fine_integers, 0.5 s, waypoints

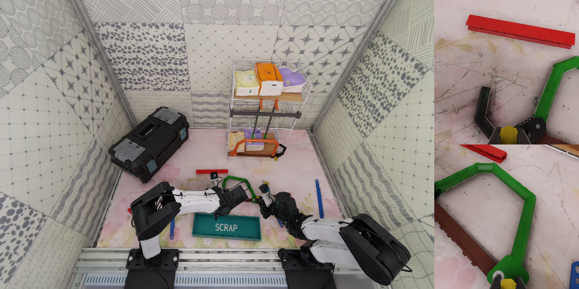R 241 -144 43, 66 48 -58, 58 -81 0, 13. L 261 61 69, 66 17 -73, 25 -97 1, 14. Camera -119 62 894, 63 -1 -78, 0 -100 1
24073,-14360,4326,-24374,-7842,-12646,1316,26126,6121,6878,-28165,-3672,-11184,1402

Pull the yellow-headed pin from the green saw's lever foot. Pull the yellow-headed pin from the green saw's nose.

24463,-14999,8329,-24872,-8584,-11859,0,24354,9026,6691,-30566,-5586,-4656,0
